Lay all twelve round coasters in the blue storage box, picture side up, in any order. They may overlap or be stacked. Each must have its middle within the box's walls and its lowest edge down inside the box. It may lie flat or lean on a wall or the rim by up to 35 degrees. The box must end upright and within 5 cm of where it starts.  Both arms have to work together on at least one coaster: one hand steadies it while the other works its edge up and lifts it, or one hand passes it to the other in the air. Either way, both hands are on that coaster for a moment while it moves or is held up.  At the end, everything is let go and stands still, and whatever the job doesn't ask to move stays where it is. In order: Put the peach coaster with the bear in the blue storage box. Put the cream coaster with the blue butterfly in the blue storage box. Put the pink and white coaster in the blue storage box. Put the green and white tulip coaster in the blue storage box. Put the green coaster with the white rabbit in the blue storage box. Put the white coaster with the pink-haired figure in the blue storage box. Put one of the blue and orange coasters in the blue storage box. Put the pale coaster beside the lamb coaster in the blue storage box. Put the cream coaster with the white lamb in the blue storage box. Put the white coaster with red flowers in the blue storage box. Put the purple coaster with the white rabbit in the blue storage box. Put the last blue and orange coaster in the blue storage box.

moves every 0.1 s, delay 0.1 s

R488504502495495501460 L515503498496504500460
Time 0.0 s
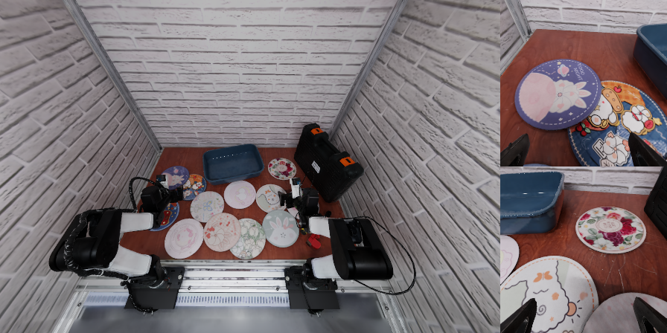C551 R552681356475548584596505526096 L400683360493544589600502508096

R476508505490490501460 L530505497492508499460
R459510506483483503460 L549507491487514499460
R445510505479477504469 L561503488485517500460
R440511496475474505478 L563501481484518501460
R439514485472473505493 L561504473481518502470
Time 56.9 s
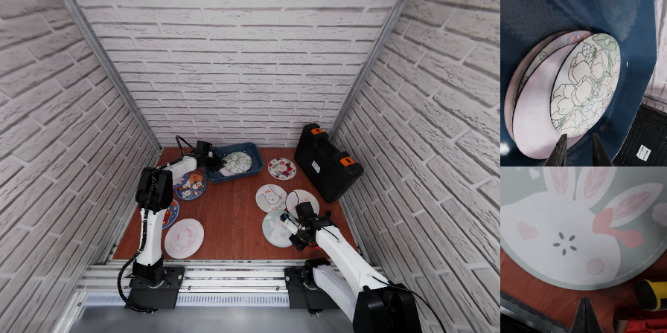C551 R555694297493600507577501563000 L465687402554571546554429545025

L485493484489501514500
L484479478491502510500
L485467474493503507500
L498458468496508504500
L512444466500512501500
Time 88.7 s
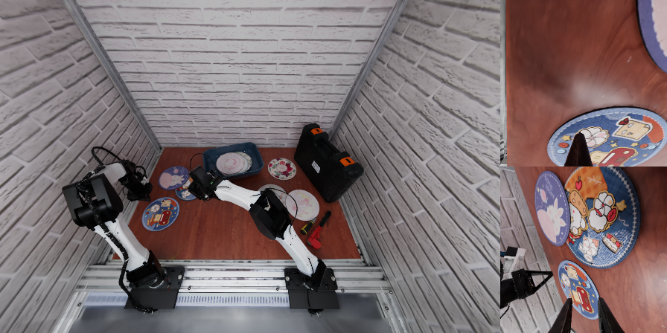C551 R429677349435570530564571472026 L370695345507600493594495533000

R462516452501500505500
R465522453501500504500
R472529458500500503500
R476530466500501503500
R484526479500502503500
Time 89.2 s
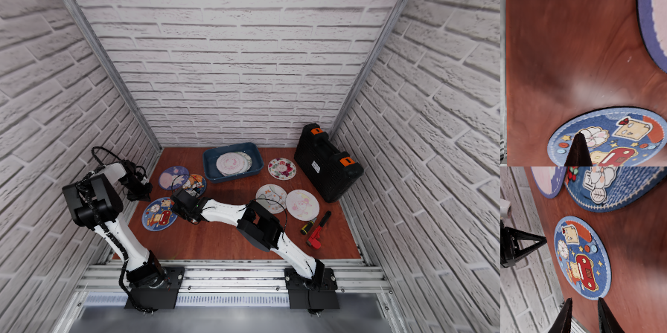C551 R414685328429566524562575477026 L370695345507600493594495533000

R489522489501503503500
R494511497501504502500
R497503502501504502500
R499499502501504502500
R499498502501503501500
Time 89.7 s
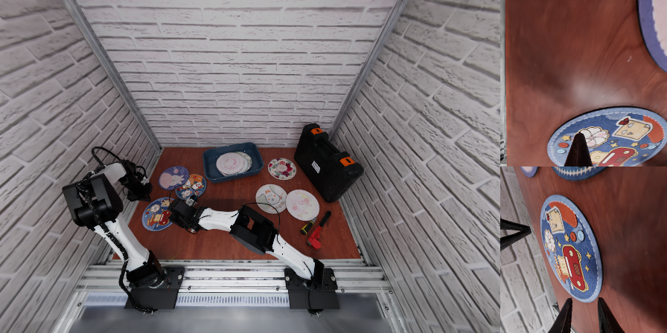C551 R411692323428565524561576477026 L370695344507599493594495533000

R500499501501503500500
R501500501501503500500
hold
hold
hold
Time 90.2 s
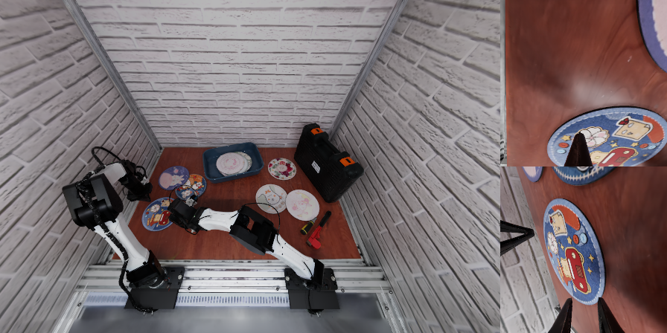C551 R410692324428564526560577477026 L370695344507599493594495533000

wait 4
R500498500
R500498500
R502505499 L500505501
R505512499 L501511501
R505515499 L500514501
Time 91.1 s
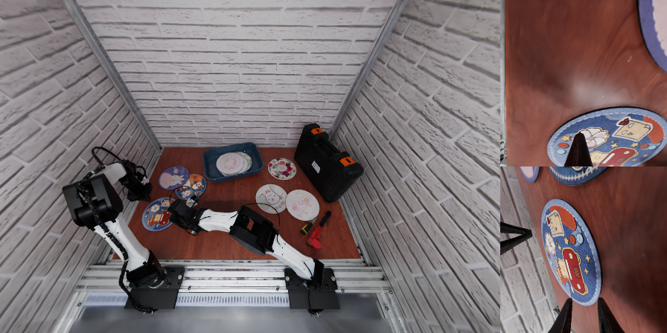C551 R411694323428565527560576476026 L370695344507600494594495533000

R502514500 L500515501
R498510502 L500515502
R497512502 L500514501
R499515501 L500514501
R501518500 L500514500
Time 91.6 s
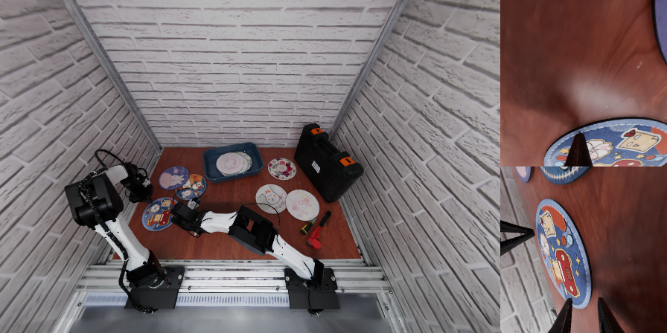C551 R412696323427563527559578477026 L370699344507600494594495533000

R502516500 L500516500
R501512500 L500518499
R502512500 L500517499
R502512500 L501516498
R500512500 L502516498
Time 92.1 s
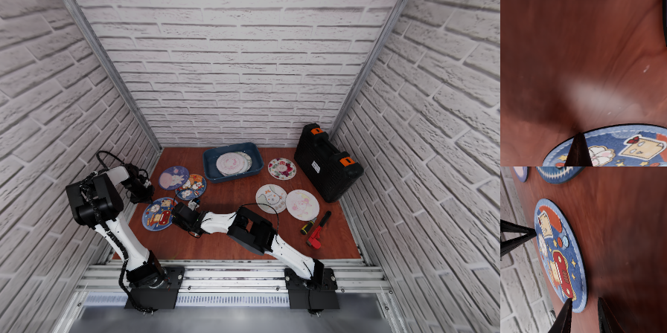C551 R411698323427562528558578477026 L370701344507600494594495533000

R499512501498500497500 L501515497
R497512501498500497500 L501515497
R496512502498500496500 L501515497
R496511502498500495500 L502515498
R495511502498500495500 L502514498
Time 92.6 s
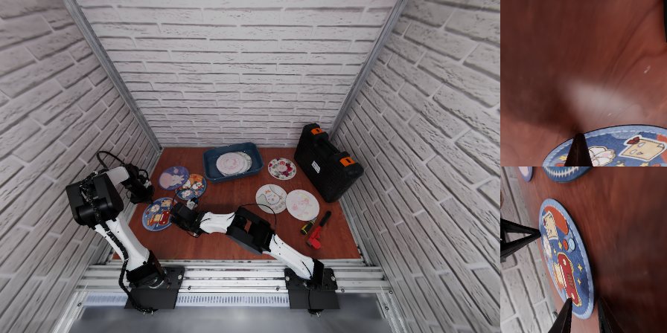C551 R408698324425560528556580478026 L370701344507600494594495533000

R495510502498500495500 L501514497
R494509502498500495500 L501514497
R493508503498500495500 L501514497
R492507503498500495500 L502514497
R495501502498500496500 L502510498
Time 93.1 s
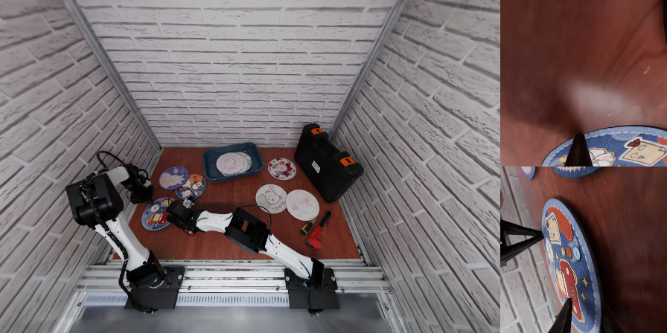C551 R404698326425560528556580478026 L370701344507600495594495533000

R500494500499500497500 L501506498
R501485500500500501500 L501505498
R499476500502500505500 L500503500
R497467501503500509500 L500502500
R495458502504500512500 L500501500
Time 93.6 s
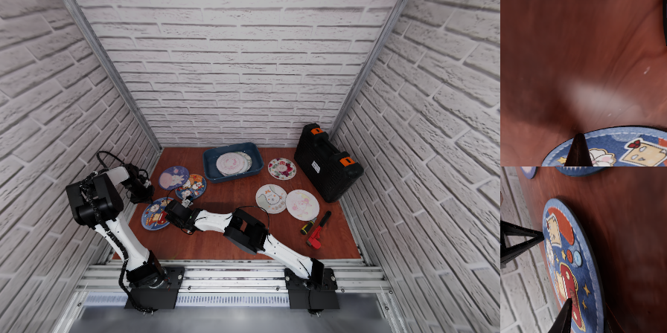C551 R403698326425560528556580478026 L370701344507600495594495533000

R494458502504500510500
R494459502503500509500
R493459503503500508500
R494460502503500508500 L500502500
R494459502502500508500 L500502500
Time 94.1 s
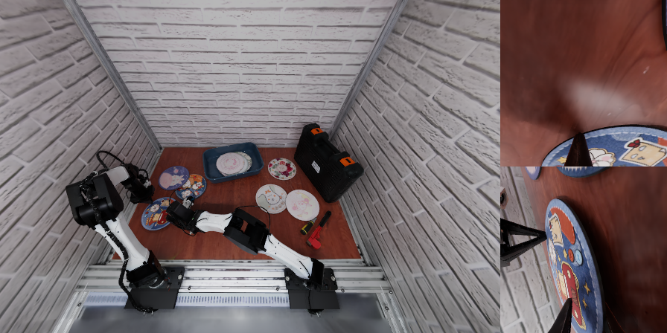C551 R403697326424558529553582479026 L370701344507600494594495533000

R494459502502500507500 L500502500
R493461502502500507500 L500502500
R494470502502499506500 L500503499
R496483501501499503500 L501503499
R497495500 L501504499
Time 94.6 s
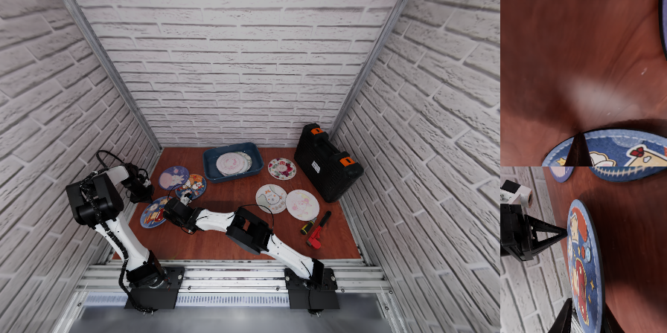C551 R402688327420552530549585480026 L370700345507600494594495533000

L501504498
L501503499
R499502500 L501503499
R500505500 L501503498
R501506500 L501503498
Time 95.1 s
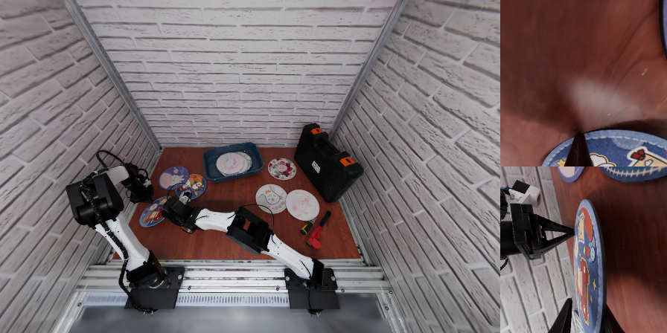C551 R401686327420551530547586481026 L369701345507600494594495533000

R501507500 L501503498
R501507500 L501503498
R501507500 L501502498
R501507500 L501502498
R501507500 L501502498
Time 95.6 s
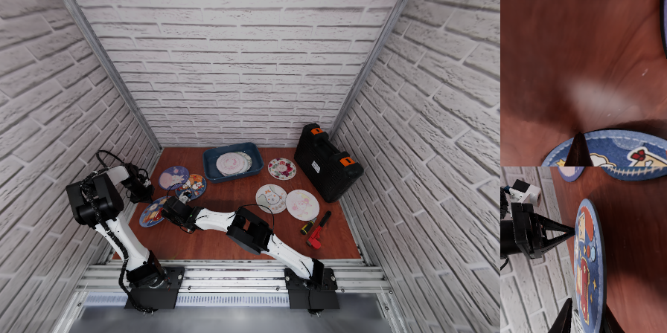C551 R401685327420551530547586480026 L369701345507600494594495533000

R501507500 L501502499
R501499500501500501474 L503490508
R501491499502500504474 L505478518
R510482496502500505490 L508468529
R523485491501500501500 L513460533
R535473493500501500500 L511452528
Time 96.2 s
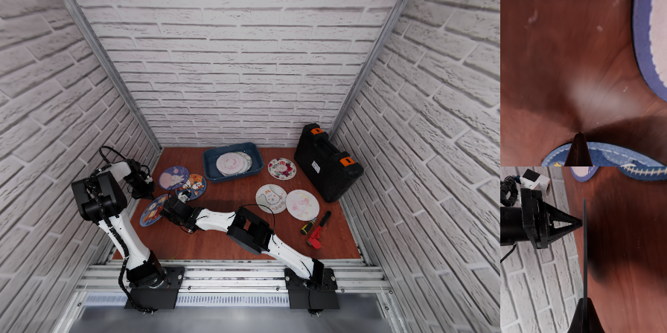C551 R401682327417546531543589483002 L370699351507599492595495532000

R539460498 L508450519
R538447515501503503499 L506461505
R536437528503504504499 L504472498
R538435546503506504499 L504480496
R541442552503507501499 L503480499
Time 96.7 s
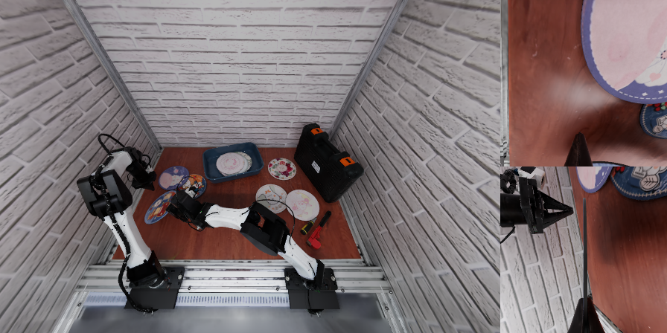C551 R413668329417546532542589482002 L372689357508599492595495532000

R543448551502506499499 L501478503
R542448547502505499499 L501477505504500501500
R544442542502504500499 L501477505504500501500
R547437539503504501499 L501477505504500501500
R550438537503504501499 L501476505504500501500
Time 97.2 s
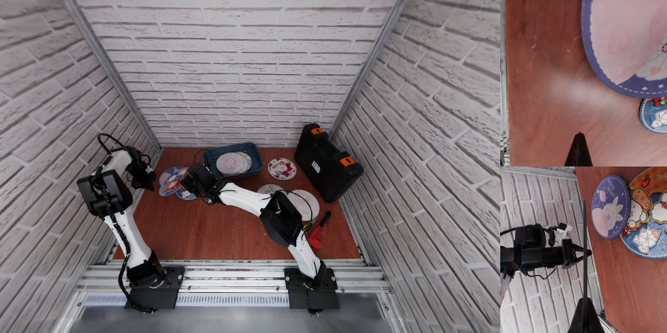C551 R429652352421545542541589480002 L373688357508599490594495532000

R552442536503504501499 L501476505504500501500
R553458537501504499499 L501477505504500501500
R553472538499504498499 L501477504504500501500
R553491542497505496499 L501477504504500501500
R553503544496505495499 L501476504504500501500
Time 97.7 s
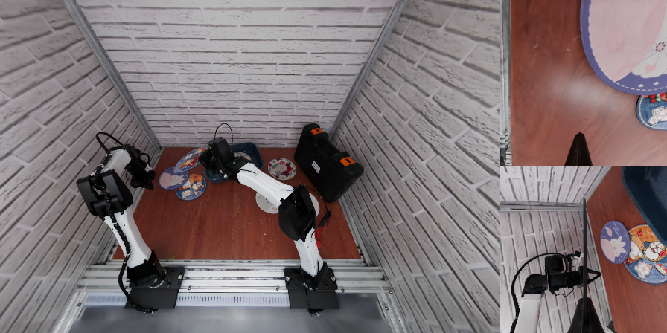C551 R449636371425545549539589478002 L373686357508599490594495532000

R553513545495505495499 L501475505504500501500
R552525546494505494499 L501475505504500501500
R553537544492504494499 L501476504504500501500
R553541541491504494499 L502477503503500501500
R548541535491503495499 L502477503503500501500
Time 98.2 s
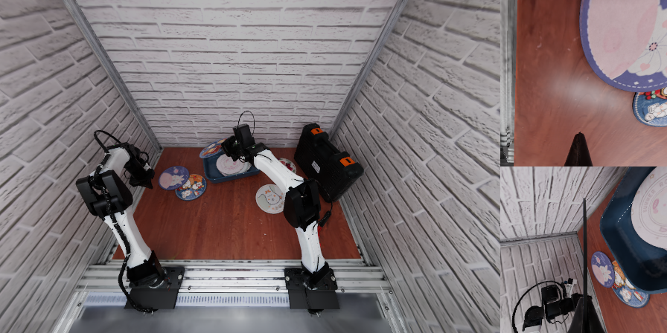C551 R472640391433550554541586470002 L373683357508599491594495532000

R542539531493503497499 L501476503503500501500
R527544523495501498499 L501477503503500501500
R515551517496500499499 L501477502503500501500
R503557512 L501478502503500501500
R498563510 L501477502503500501500
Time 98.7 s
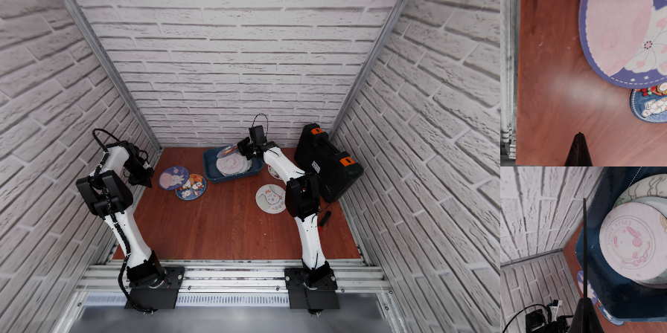C551 R487655404438557554542582461002 L373681358508599490595495532000

R496556508 L501478502504500501500
R495545507 L501479502504500501500
R496524505502499502499 L502480501504500501500
R497510504503499502499 L501480502504500501500
R499506502 L501480502504500501500
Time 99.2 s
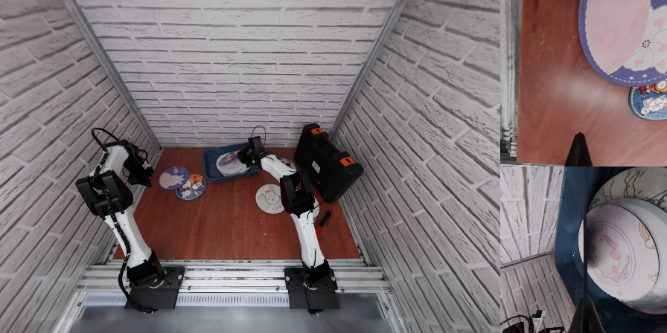C551 R486672406438558553543581460002 L373680358509599490595495532000

R500508500 L501480502504500501500
R500510499 L501481502504500501500
R500511498 L501482503504500502500
R500510498 L501484502504500502500
R500508498 L500486502503500502500
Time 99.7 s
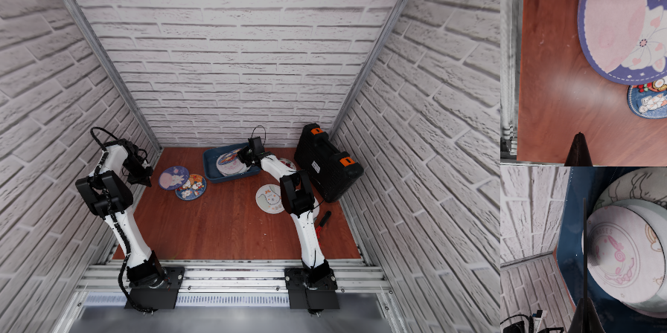C551 R485672406437557553542582462002 L373679358509599490595495532000

R500505500 L500488501503499501500
R500502500 L499492501
R500502500 L499497500
R501502499
R501502499 L499502500
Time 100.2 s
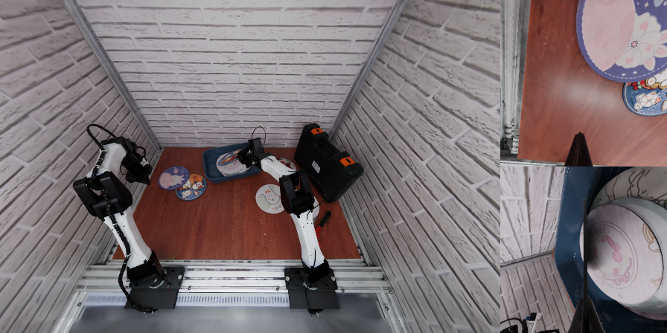C551 R485673406437557553542582462002 L373675358508599493594495532000

R501502499
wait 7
R500502499498500498525 L513500510503500503526
R500502500497500497525 L526499520505499505526
R503509498495500494518 L545497532509498507519
R505511499495501493500 L558493539512498508500
R507514498494501490500 L563489539516495508500
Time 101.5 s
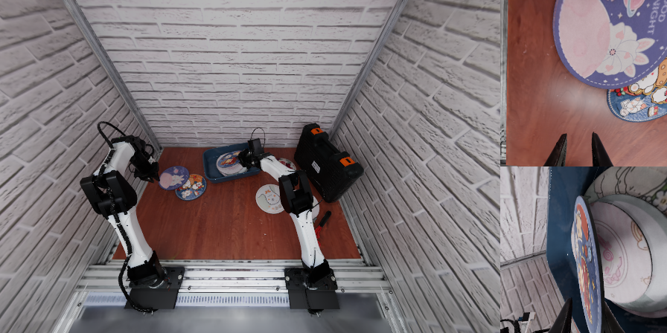C551 R486677405438561549545579458026 L383675364505600498595496532025

R509517498493501489500 L562486537518493508500
R509514499492501487500 L560485532518491506500
R509511498491501485500 L560485531519491504500
R511499495491501486500 L562485527519490502500
R514491489491501487500 L564484524519490500500
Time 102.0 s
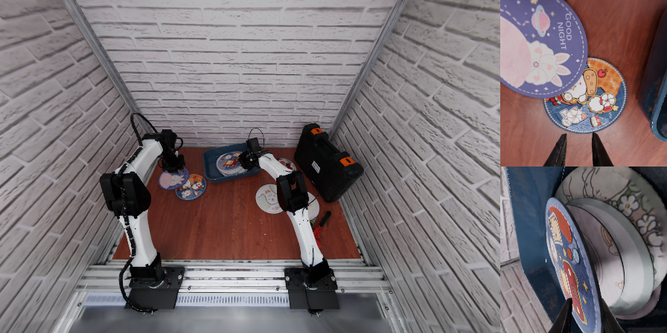C551 R488683404447573542554568450026 L413671376501599515594494532025

R518479483493500489500 L566481520519491498500
R522470481495500490500 L566480517520491496500
R529466483498499490500 L566479512519491494500
R533454487502497491500 L567479509519491493500
R542446492507495490500 L567483507517491491500
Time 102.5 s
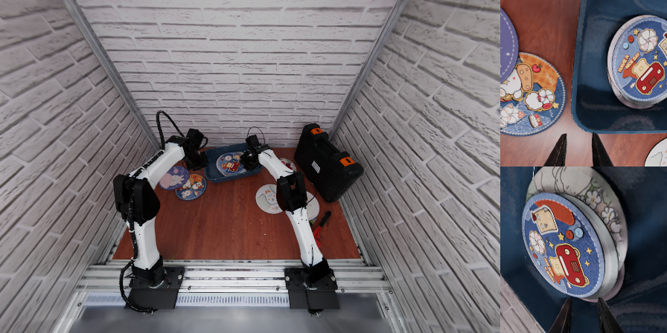C551 R493683398456584532563554445026 L443666379505594533592483535025

R551447496509493488500 L568488505516491490500
R560458496508490485500 L567497503514492489500
R564472492506488482500 L567503502513492489500
R566482487504485480500 L568508499511492488500
R566484483503483479500 L569512498510492488500
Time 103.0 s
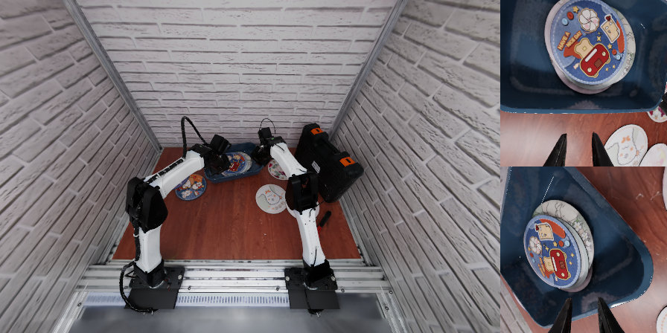C551 R512673397464587533576548455026 L472665376515588545588467535025

R565481480503481479500 L569519493509493488500
R564479479503480480500 L568527489507493488500
R562483477501480481500 L566532483505493488500
R561487476499479481500 L565530482504493487500
R559495474497478482500 L564527478504494486500
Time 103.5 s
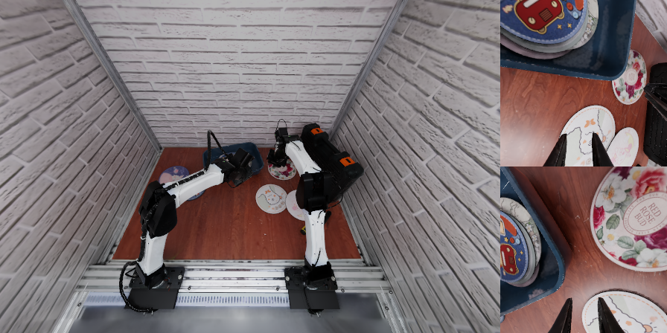C551 R535674392478594525592529473026 L501670367528581551580451534025

R558501473494478483500 L563526475504494486500
R556505471492477485500 L560526469503494485500
R555506471492476486500 L559526466502494485500
R553511467490476488500 L556527462501495485500
R551514464488475489500 L554526460500495484500
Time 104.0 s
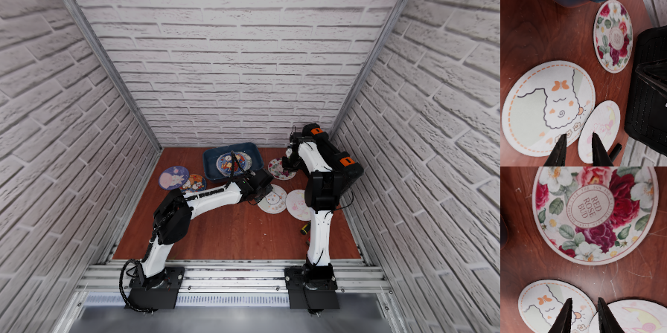C551 R557681384488599512599512497026 L527676351542575551570438535025

R548512465488476491500 L550527458499495485500
R545513466488476493500 L548527458499495485500
R537516468488479495500 L546529466499495486500
R531520470488481496500 L543533474499495488500
R522520475490485498500 L535533489500495491500
